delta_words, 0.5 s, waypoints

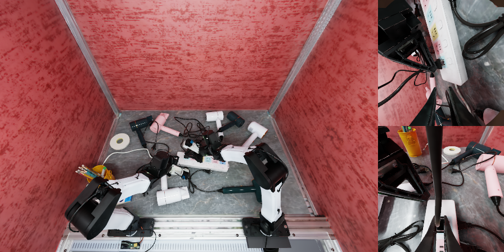R -13 801 431, -84 53 10, 13 1 99, 13. L -67 795 397, 44 59 68, -33 81 -49, 24. Camera 877, 0 78 62, 100 0 0

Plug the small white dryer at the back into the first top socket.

R right 3 up 1 away 4 tipaway 3 cw 2 tipright 1 close 13 L down 1 tipaway 0 close 1
